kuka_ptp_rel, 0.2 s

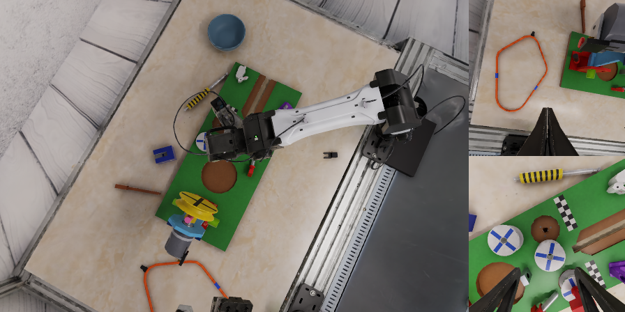R joints 38 123 101 -59 18 63, 388 -71 78, 31 -16 -94, -45 -89 0, 79. L joints -2 62 62 -65 0 -15, 242 298 194, 42 -2 -91, 20 -97 11, 0. Camera 318 72 845, 6 -12 -99, -89 -46 0

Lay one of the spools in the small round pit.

R: PTP_REL {A1 -0.29, A2 0.55, A3 -1.11, A4 1.49, A5 0.06, A6 -0.31}
